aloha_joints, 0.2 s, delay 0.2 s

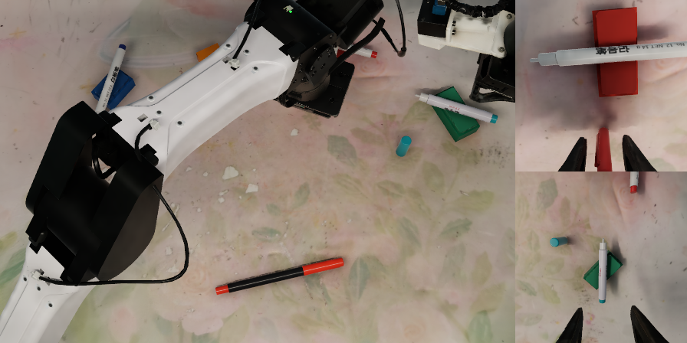R joints 5 108 93 -69 -12 -68, 372 -239 118, 7 22 -97, 96 -29 0, 43. L joints -43 139 120 -57 -6 -22, 398 -44 28, 24 -9 -97, -36 -93 0, 33. Camera 4 -1 855, 33 3 -94, 0 -100 -3
[-0.746, 2.434, 2.097, -0.986, -0.098, -0.376, 0.36, 0.081, 1.888, 1.622, -1.209, -0.206, -1.185, 0.48]

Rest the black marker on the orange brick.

[-0.753, 2.363, 2.157, -1.120, -0.098, -0.360, 0.38, 0.089, 1.782, 1.416, -0.966, -0.473, -1.316, 0.63]
